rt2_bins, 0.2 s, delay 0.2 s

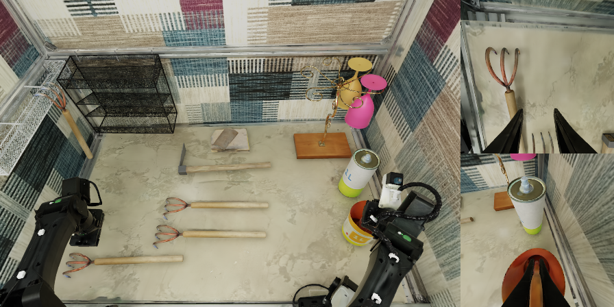R 223 -455 177, 72 -26 -65, -34 -94 0, 9. L 259 381 117, 14 23 -96, 99 -8 12, 45. Camera -88 -44 906, 60 -2 -80, -10 -99 -5

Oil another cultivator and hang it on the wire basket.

0 128 128 128 128 128 128 255 121 127 127 121 131 130 132
